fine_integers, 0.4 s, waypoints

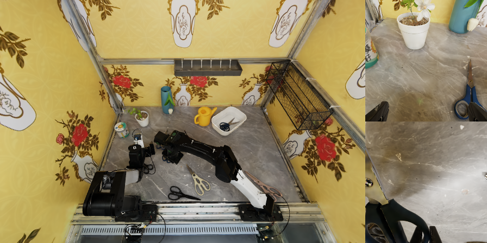R 258 138 67, 5 11 -99, -55 -82 -12, 7. L 352 310 96, 92 5 -39, 7 -100 5, 87. Camera -126 69 888, 63 1 -77, 0 -100 -1
25826,13815,6680,-28928,8783,-311,681,35185,30955,9650,26162,1384,17268,8660

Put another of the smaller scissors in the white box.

26012,13996,9758,-28380,8668,-555,0,35192,30959,9671,26156,1384,17279,8660
